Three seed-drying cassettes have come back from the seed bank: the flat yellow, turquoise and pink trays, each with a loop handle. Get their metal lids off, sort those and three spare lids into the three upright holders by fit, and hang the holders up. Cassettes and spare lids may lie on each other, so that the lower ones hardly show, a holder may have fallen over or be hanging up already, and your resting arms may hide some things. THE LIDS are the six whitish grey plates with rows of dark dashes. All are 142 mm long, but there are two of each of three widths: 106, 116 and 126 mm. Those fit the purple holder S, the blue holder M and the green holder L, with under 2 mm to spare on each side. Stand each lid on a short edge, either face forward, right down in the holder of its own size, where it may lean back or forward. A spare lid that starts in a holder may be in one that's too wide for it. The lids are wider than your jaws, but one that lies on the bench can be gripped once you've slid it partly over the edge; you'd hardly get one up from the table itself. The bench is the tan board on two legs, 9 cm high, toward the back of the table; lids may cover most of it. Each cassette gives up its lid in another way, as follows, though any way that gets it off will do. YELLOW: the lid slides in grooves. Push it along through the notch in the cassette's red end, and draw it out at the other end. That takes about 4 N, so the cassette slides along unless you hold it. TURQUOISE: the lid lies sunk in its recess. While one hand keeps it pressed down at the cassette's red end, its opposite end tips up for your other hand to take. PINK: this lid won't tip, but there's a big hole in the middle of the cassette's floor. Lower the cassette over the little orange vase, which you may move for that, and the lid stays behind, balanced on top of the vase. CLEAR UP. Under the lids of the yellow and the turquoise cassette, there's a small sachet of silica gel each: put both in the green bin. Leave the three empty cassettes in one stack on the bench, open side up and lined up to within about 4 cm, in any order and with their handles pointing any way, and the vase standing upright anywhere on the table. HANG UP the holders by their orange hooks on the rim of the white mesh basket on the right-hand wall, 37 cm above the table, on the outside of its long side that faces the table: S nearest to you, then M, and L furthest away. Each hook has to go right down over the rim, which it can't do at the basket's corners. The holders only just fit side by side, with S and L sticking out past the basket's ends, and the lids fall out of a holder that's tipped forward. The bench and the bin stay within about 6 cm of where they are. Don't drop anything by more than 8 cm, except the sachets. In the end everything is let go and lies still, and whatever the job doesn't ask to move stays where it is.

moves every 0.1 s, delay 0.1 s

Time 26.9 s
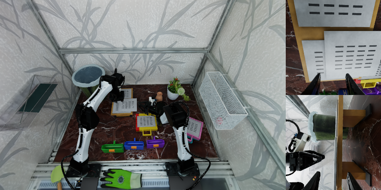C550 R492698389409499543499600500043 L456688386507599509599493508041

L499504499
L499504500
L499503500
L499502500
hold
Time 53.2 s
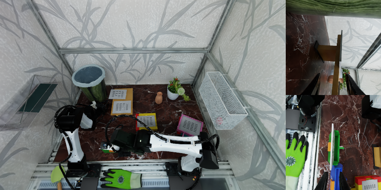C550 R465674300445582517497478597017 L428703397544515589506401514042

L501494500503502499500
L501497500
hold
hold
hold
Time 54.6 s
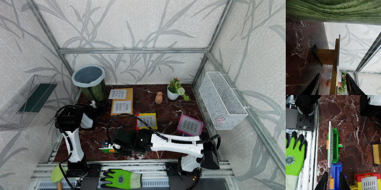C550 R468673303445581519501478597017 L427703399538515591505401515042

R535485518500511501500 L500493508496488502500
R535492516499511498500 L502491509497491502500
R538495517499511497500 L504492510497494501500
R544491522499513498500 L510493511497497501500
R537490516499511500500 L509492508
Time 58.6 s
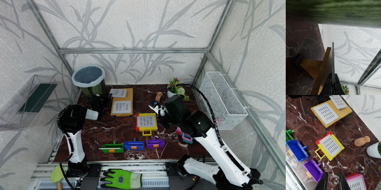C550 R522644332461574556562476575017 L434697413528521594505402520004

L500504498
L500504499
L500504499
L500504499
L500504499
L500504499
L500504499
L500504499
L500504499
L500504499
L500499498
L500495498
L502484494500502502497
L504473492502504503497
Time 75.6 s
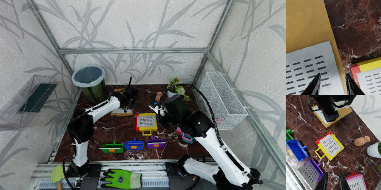C550 R522644332461574556562476575017 L474694383503588548597508479041

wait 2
L500504500
L501506501
L501512501
L501518501
L500520500
L500519500
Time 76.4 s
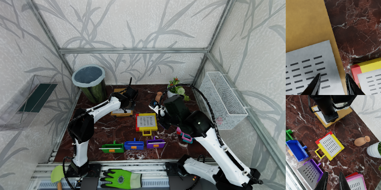C550 R522644332461574556562476575017 L474696383502588547597508479041

L500513502
L499509503
L495506504501501499500
L492505503
L487505502
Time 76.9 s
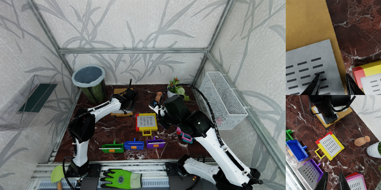C550 R522644332461574556562476575017 L474700384503588548598508480041

L484506500499503501500
L480506499498504501500
L478506498497504501500
L475506498496503501500
L474506497496503502500
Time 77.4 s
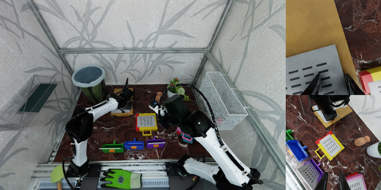C550 R522644332461574556562476575017 L469700387504586550598507480041

L475506495496503502500
L475506494496503502500
L478505493496502502500
L480503492496500502500
L489499489496501502500
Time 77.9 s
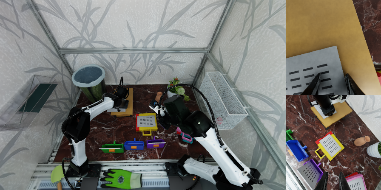C550 R522644332461574556562476575017 L461700390503586550598508481041

L497494487496501502500
L504487486496501498500
L509480485496502494500
L505476487498500485500
L502471490500498478500
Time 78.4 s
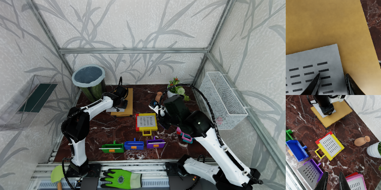C550 R522644332461574556562476575017 L459700388502588548598508482041

L494469493503496472500
L488471497505495470500
L488475499506496468500
L490476501507497468500
L491475502509497467500
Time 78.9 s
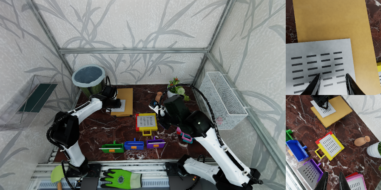C550 R522644332461574556562476575017 L450695385521585548598480493041

L490474503510497467500
L489472503511497467500
L489471504512498468500
L488470503512498468500
L488469502512499468500
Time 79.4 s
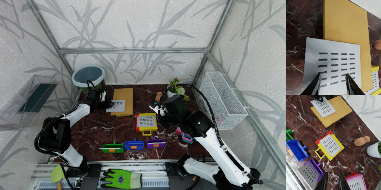C550 R522644332461574556562476575017 L438695385539573555586449506041

L487471501512499468500
L487472501512499469500
L489478499512499469500
L490481499512500469500
L493488498511500469500
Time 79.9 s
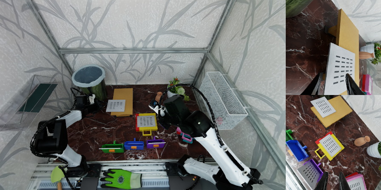C550 R522644332461574556562476575017 L426695384552555565562423515041

L495495499509500470500
L501501497507501470500
L506499497507501472500
L508490498509503479500
L511484498511503483500
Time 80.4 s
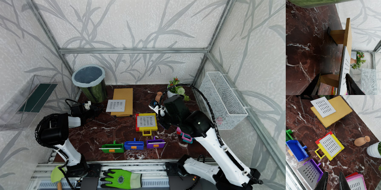C550 R522644332461574556562476575017 L421703383560537571530407522041

L512482498513503486500
L514487495511504487500
L514489494509504490500
L515486494510505492500
L516484493512506494500
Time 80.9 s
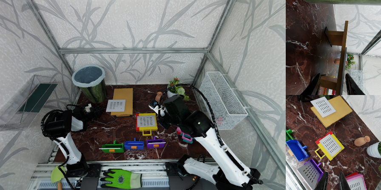C550 R522644332461574556562476575017 L421705383561524575513403520041

L518487492511507494500
L518489491510507495500
L516487492509507497500
L514485492509507499500
L513486492508507500500
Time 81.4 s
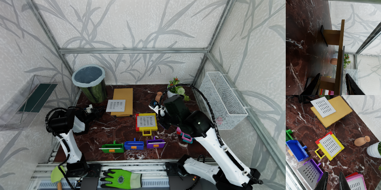C550 R522644332461574556562476575017 L423705383562516577507401516041

L512489492506507500500
L512491491505507500500
L512491491505507501500
L510492493505505501500
L507493496504504501500
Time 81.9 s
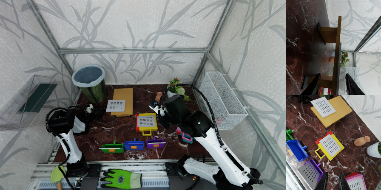C550 R522644332461574556562476575017 L425703383564514575507401513041

L503493498504502501500
L501495500
L499497500
L499498501
hold
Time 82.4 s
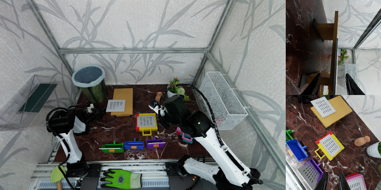C550 R522644332461574556562476575017 L427702381567512573507401510041

hold
L501500504
L503500508499498500500
L509500515499499500500
L512500521
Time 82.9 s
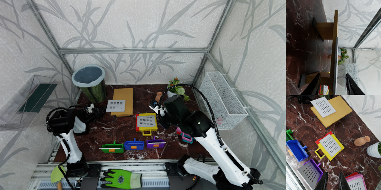C550 R522644332461574556562476575017 L428702381568512573508401509041

L509500521499499500500
L507504519498499499500
L505510516496499499500
L505512515495499499500
L504512513495498499500
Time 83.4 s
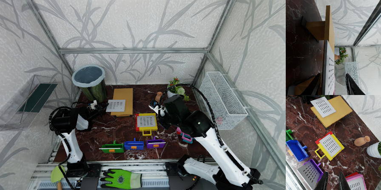C550 R522644332461574556562476575017 L433699386570509571509400504041

L502511511495498499500
L501511510495498499500
L500509509495498499471
L499508508495498499471
L498505507495498499485
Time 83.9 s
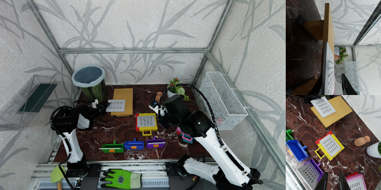C550 R522644332461574556562476575017 L435699388571510570509401504021

L498501507496498499500
L498500508497498499500
L498498508
L498496508499498499487
L498496508499498499487
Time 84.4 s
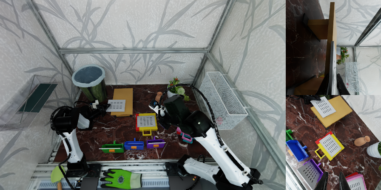C550 R522644332461574556562476575017 L435700388571512570509401507009

L498496508
L498503507497498499500
L498503506497498499500
L498503505498498499497
L498503503
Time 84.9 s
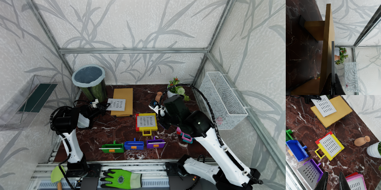C550 R522644332461574556562476575017 L435698389571511570508401507004

L498503502
L498503501
L499503501
L499503501
L499502501
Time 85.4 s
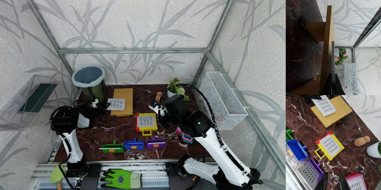C550 R522644332461574556562476575017 L435699390570511571508401508004

L499502500
L500502499
L500502499
L500502499
L500502499
L500502499
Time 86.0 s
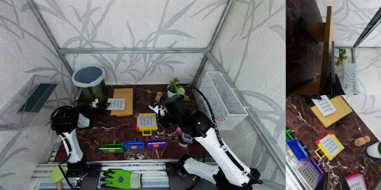C550 R522644332461574556562476575017 L434699390570511571508401507004

L500502499
L498498497
L496494495
L496483489501503503497
L496472484504506505497
L500462478509510509496
L506456474516515512496
L517459470518519514496
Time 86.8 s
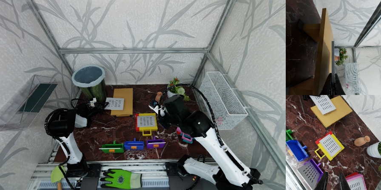C550 R522644332461574556562476575017 L432694388570513571512401507004

L523465467519520515496
L527472465519520515496
L529476464519520515496
L533480462520520515496
L534482461520521515496
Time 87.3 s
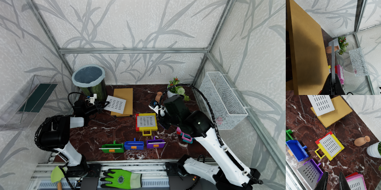C550 R522644332461574556562476575017 L439682380579513560530407481004

L533484461520520515496
L531486462521520515496
L530487462521520514496
L530488463521519514496
L530487463521519514496
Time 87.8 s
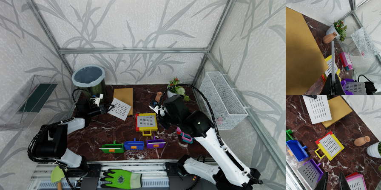C550 R522644332461574556562476575017 L450679370586519546542421456004

L529485463522519513496
L527484464522519513496
L526483466523518513496
L526481467523518513496
L525480468523518513496
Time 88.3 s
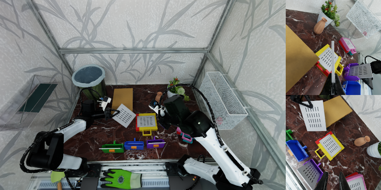C550 R522644332461574556562476575017 L461678358591528532542440432004

L523480468522517512496
L521481468522517512496
L520482468522517512496
L520481468522518512496
L518481469521517512496
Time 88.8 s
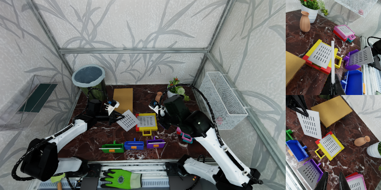C550 R522644332461574556562476575017 L470676347590539520535465413004

L517481469521517511496
L515482468520517511496
L514482468520517511496
L513482467520518511496
L512482466519518511496
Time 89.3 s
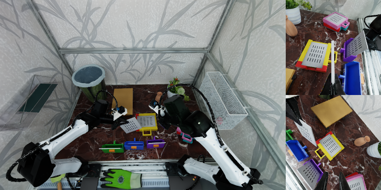C550 R522644332461574556562476575017 L478673337585551511519490402004

L510483465519518511496
L509485465518518511496
L504486474513513507496
L502488478510511505496
L502490479508510504496
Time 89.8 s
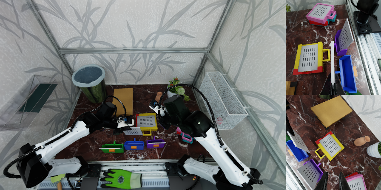C550 R522644332461574556562476575017 L483673325577564504497509400004

L504488479508510503496
L506486479507511501496
L504486484506508500496
L504487487504507499496
L504488487503506498496
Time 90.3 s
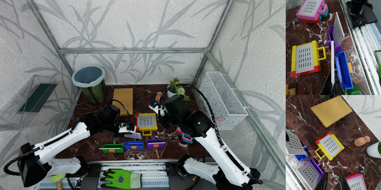C550 R522644332461574556562476575017 L484674319571570500486515402004

L505487487502506497496
L506488487502507497496
L506488488502506497496
L505487491501505497496
L504487493501504497496
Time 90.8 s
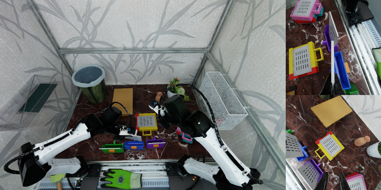C550 R522644332461574556562476575017 L485675316569572498481516403004

L503486495500503496496
L503486495500503496496
L503486495500502495496
L504486495500502495496
L504487495500502495496
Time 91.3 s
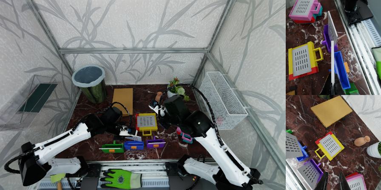C550 R522644332461574556562476575017 L485675316569573498480516403004

L503487495500502496496
L502489495500502496496
L501493496500502497496
L500498497
hold
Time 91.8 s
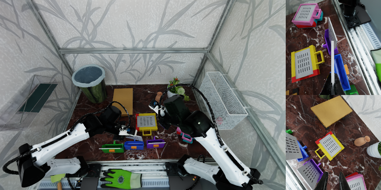C550 R522644332461574556562476575017 L486672315571570497479518404004

L500502500
L500502500
L500502500
L500502500
L500502501
L500502501
L500502500
L500502501
L500502501
L498505502500499501496
L496508504501499502496
L496514504
L495521503499498503496
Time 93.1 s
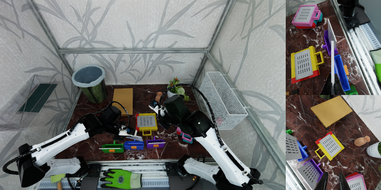C550 R522644332461574556562476575017 L486671315572570497478518404004

L496526501499497503496
L498527501499496502496
L501521504500494502496
L504516506501492501496
L506511507501489501496
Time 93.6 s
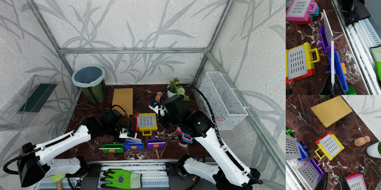C550 R522644332461574556562476575017 L485679314570571496478516404004

L506511508500486501496
L503511508500481502496
L502510507500478501496
L501509503501480499496
L501507502502484498496
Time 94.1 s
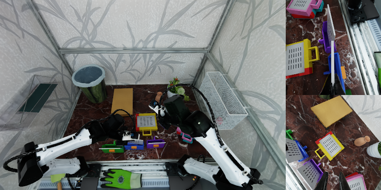C550 R522644332461574556562476575017 L487683312568573504490515402004

L499510504504488498496
L498513506505491498496
L498510508504493498496
L498509508505494498496
L499509507505495498496
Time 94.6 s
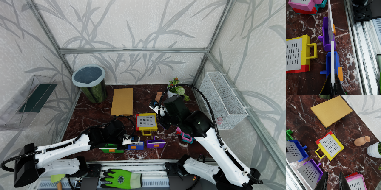C550 R522644332461574556562476575017 L487688311568573510497517401004

L499510505505495498496
L499508505504495498496
L499506504504495498496
L499506503504496498496
L499507502504496498496
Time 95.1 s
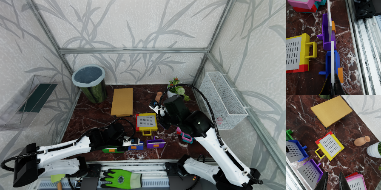C550 R522644332461574556562476575017 L487691310568572513498519402004

L499507503503496498496
L499504504502496499496
L499501505502496499496
L499501505501496499496
L499501505501496499496
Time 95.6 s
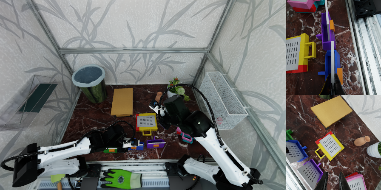C550 R522644332461574556562476575017 L487693309569571514497521402004

L499501505501496499496
L498501504502497499496
L498501504502497500496
L499501503
L499501502
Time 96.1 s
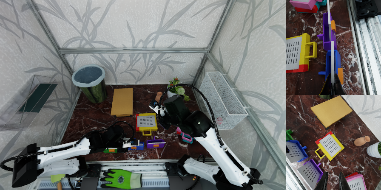C550 R522644332461574556562476575017 L487693310569570516500522402004

hold
hold
hold
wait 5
R498505506501499502500 L499501500499500500514
R495510511501497503500 L499501500499500500514
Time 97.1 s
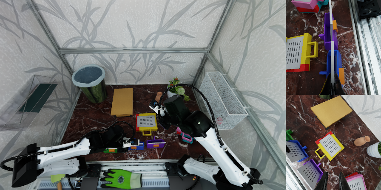C550 R522644332461574556562476575017 L487693310569570517501523403005

R496518522501498506500 L499501500499501500511
R497522530503498508500
R497520533504499509500
R496518534506498510500 L499497498
R495515535507498511500 L498496497
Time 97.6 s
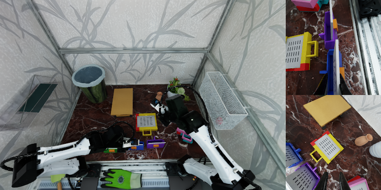C550 R524654341460573556565480573017 L487693310569571517501523403017

R497518538507499511500 L496494496
R497520538506499510540 L493489496
R498519538507499510540 L490486496
R499518538508499511540 L489483496
R501518537508499511535 L491483497
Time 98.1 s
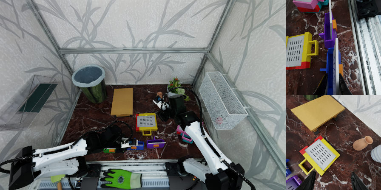C550 R526665355456567560570484569062 L484691309569570517501523403017

R502519538508499511525 L494481497
R502518537508499511507 L495480498
R503519536508499511500 L498483499
R504518535509499511500 L500487500
R504518534509499512500 L502490500
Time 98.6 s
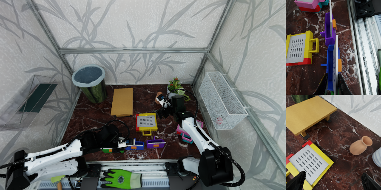C550 R530677369452560564574488566091 L481687309568571517501522402017

R505519534509500512500 L502491500
R506519533509500512500 L503490500
R507518533509500512500 L503490501
R508518532509500512500 L503491501
R508517531509500512500 L502494500
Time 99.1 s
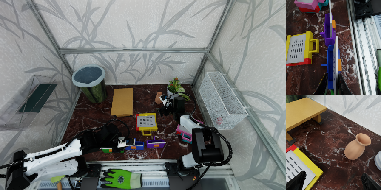C550 R535690382449551569578494563091 L481686309569571516501522402017

R508518530509500512500 L501498499
R509518529510501512500
R508516527510501511500
R507511524510501510500
R505504521510500509500
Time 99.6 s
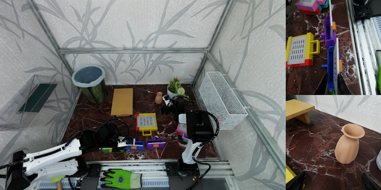C550 R540704393446542573581500559091 L481685309569570516500522402017

R502496517510499507500
R502493517510499506500
R501493516509499505500
R502496514507500504500
R502499511506500504500
